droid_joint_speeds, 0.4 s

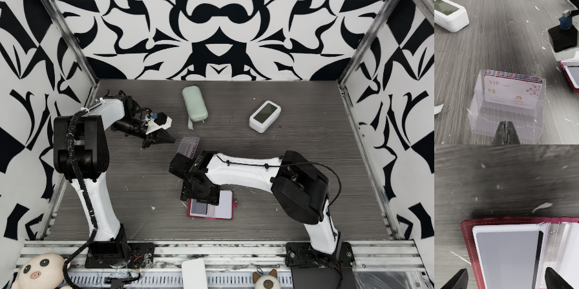R joints 64 120 87 -52 -3 69, 172 69 33, -2 11 -99, -9 -99 -11, 70. L joints 4 121 86 -65 58 103, 364 171 99, -8 -86 -50, -100 8 2, 0. Camera -93 18 839, 51 -1 -86, 0 -100 1

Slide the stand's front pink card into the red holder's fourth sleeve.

[0.00, 0.00, 0.00, -0.01, 0.00, 0.00, 0.23, 0.00, 0.00, 0.00, 0.00, 0.00, 0.00, 1.00]
